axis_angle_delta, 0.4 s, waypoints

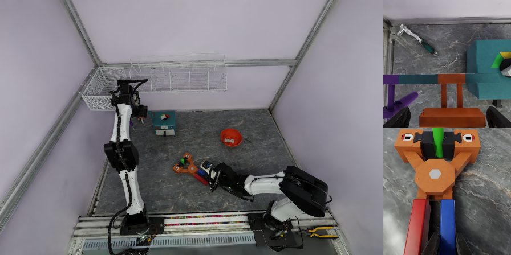R 227 -13 32, 47 60 -64, 79 -62 0, 16. L 545 366 202, 50 0 -86, -1 -100 0, 84. Camera -106 77 873, 63 -2 -78, -3 -100 0

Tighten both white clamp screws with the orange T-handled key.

right position: -0.1 -0.1 -0.2; rotation: -0.68 0.72 -0.14 0.3; gripper: 0.0
left position: 0.1 -0.1 -0.5; rotation: -0.21 0.81 0.55 0.7; gripper: 8.4
